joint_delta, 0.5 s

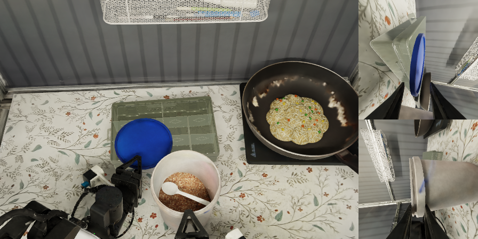R joints 71 92 37 34 65 108, 255 -17 165, 98 9 -16, -16 -3 -99, 23. L joints -28 114 34 68 -12 -92, 424 118 74, 94 -26 -22, 20 -7 98, 49. Camera -5 -8 921, 56 2 -83, 1 -100 -1

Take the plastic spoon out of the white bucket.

R496470483533483455477 L500521499548495498501
